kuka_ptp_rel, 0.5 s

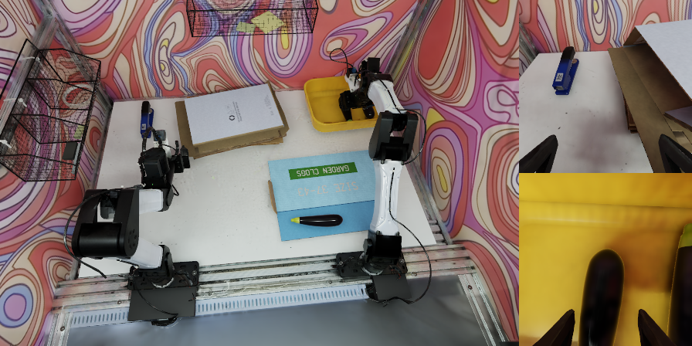R joints -7 149 133 -48 -8 -14, 604 -358 45, 46 8 -88, 15 -99 -2, 57. L joints -4 83 21 40 -7 0, 381 305 111, 92 8 -38, 6 -100 -5, 90. Camera -189 39 918, 50 -3 -87, -6 -100 0

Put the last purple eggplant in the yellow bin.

R: PTP_REL {A1 -1.22, A2 -16.93, A3 -18.68, A4 -0.51, A5 -5.08, A6 -12.24}
R: GRIP(67.5)
